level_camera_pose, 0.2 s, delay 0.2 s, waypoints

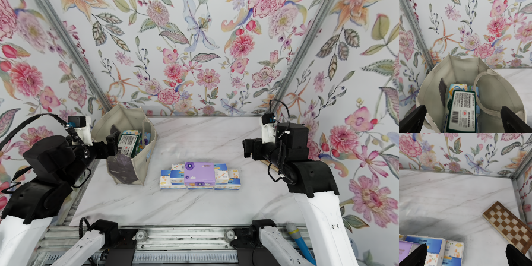R 216 456 332, -9 59 80, 99 1 11, 94. L -347 411 332, -3 27 96, 100 6 1, 94. Camera 793, 0 77 64, 100 0 0
R554614333491559580599501511094 L413603333497527596600506501094

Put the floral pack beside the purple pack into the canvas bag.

R554614333491560580599501510095 L413602333498526597600506501095
